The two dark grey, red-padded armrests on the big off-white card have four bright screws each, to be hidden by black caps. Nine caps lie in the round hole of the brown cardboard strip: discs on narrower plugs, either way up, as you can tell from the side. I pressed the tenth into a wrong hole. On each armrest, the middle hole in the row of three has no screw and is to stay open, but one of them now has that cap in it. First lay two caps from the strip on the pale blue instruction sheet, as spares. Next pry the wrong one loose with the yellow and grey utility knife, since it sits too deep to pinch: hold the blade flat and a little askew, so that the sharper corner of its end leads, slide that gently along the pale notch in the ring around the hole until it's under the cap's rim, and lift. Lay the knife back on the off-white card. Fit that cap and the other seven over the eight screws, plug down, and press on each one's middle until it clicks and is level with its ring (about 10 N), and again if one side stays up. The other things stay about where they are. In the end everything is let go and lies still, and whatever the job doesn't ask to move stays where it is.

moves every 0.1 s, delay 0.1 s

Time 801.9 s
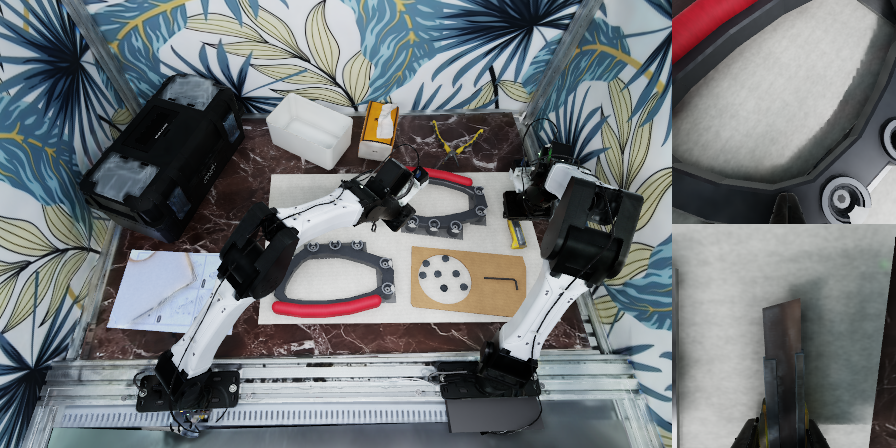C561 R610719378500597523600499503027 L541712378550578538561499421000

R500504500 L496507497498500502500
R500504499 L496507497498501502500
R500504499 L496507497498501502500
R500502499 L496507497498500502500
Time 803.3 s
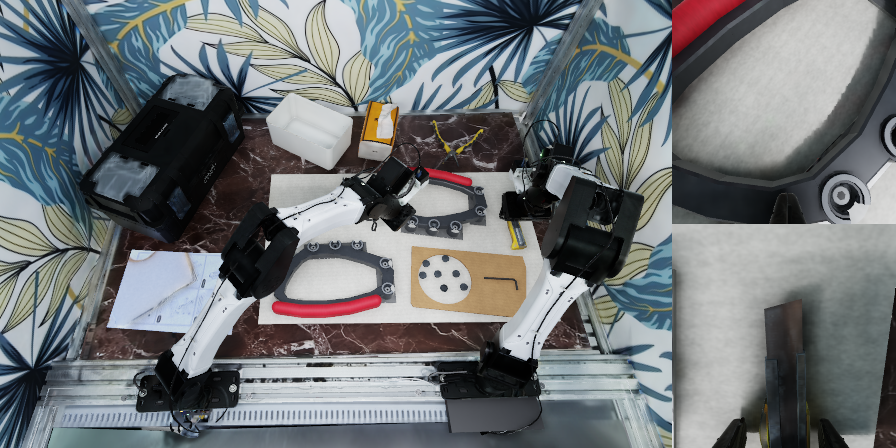C561 R610720379498597523600501503043 L541712377547581535561499421000

R501487500 L504463503
R500475500 L508458500503501497514
R501463502 L515452498505501495507
R491456501500501499500 L529442488508501491515
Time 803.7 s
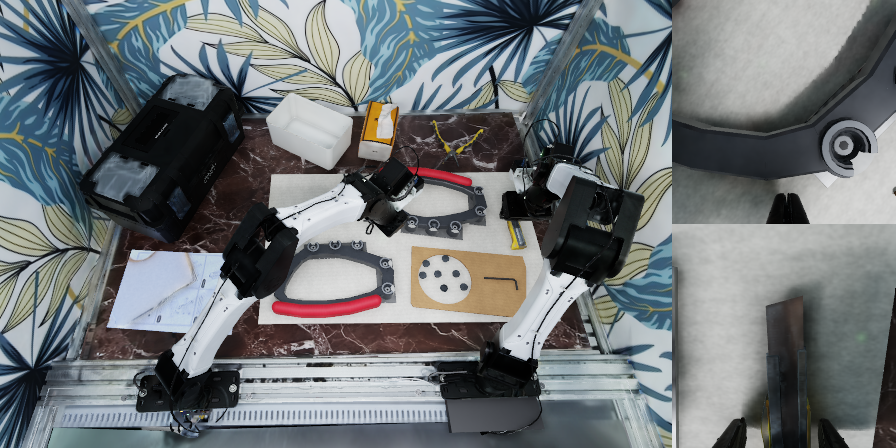C561 R610719378497597522600502503043 L534716371536590525561498421006

R481452498498502499500 L539438477510500490508
R459454492494504499494 L543441464509500491513
R440458489490506499494 L544440458508499491507
R425470484486509499481 L542447462509498489500
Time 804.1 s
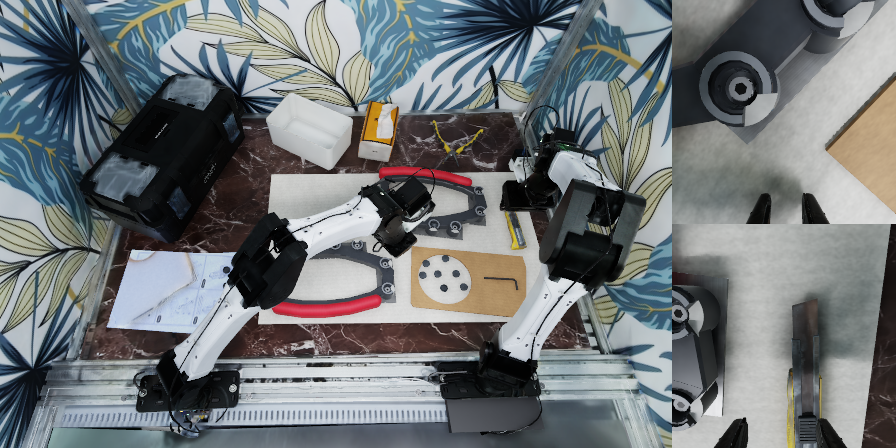C561 R604709378497598519600503503040 L537718354525595517558499419022

R421478479483512499485 L541454469510497487500
R429486477482515498492 L539460483511496484500
R436490477483516498500 L537466489510496482500
R446498480485515497500 L537469496508497481500
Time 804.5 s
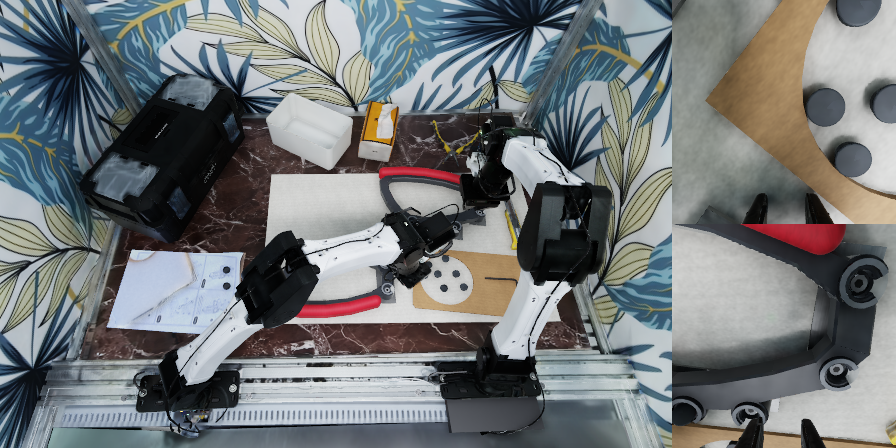C561 R577704375496600505600504499024 L541720339518597518558504419024

R452506480486513497500 L537472497506498481500
R466507483489511496500 L537472499505500482500
R478504488493509496500 L537472499505501482500
R491498493497507497500 L537472499504502482500
